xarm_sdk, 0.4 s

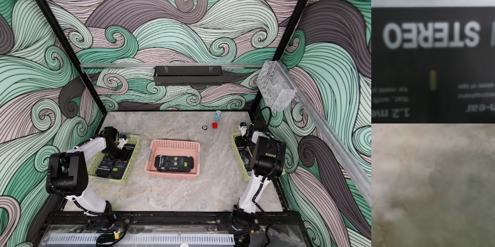R 442 -419 23, 46 7 -88, 12 -99 -1, 68. L 316 307 43, 15 -11 -98, -12 -99 9, 79. Camera -133 -66 883, 65 1 -76, 0 -100 -1
right.set_servo_cartesian([441.8, -419.2, 22.9, -179.1, -28.0, 6.7])
right.set_gripper_position(617)
left.set_servo_cartesian([315.6, 307.0, 43.1, 174.6, -9.2, -6.0])
left.set_gripper_position(716)

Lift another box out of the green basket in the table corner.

right.set_servo_cartesian([444.4, -419.9, 21.1, -179.2, -27.8, 6.8])
right.set_gripper_position(620)
left.set_servo_cartesian([315.6, 307.0, 43.2, 174.6, -9.2, -6.1])
left.set_gripper_position(708)
